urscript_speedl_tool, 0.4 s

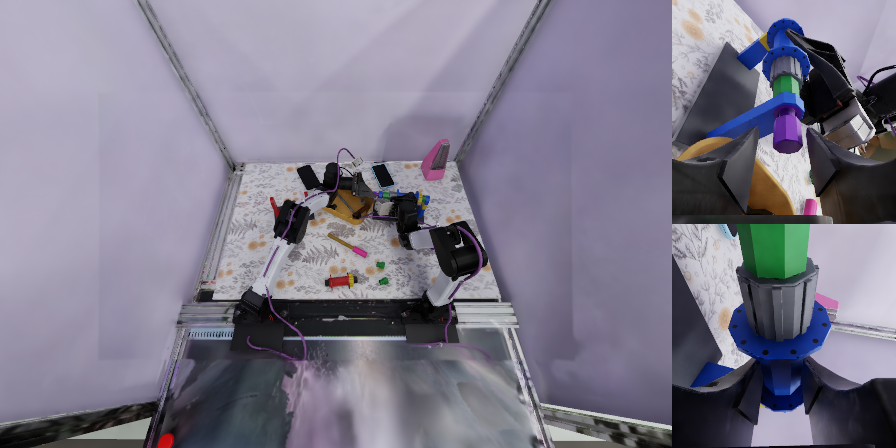R 287 834 615, 9 26 96, 3 -97 26, 34. L 139 838 636, 99 -1 -13, -8 -80 -60, 49. Camera 958, -2 86 51, 100 2 0

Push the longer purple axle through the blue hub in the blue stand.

speedl(in_tool([0.000, 0.000, 0.000, 0.00, 0.00, 0.00]), a=5) # right
rq_move(255) # right
speedl(in_tool([-0.001, 0.000, -0.001, 0.01, 0.01, -0.89]), a=5) # left
rq_move(116) # left
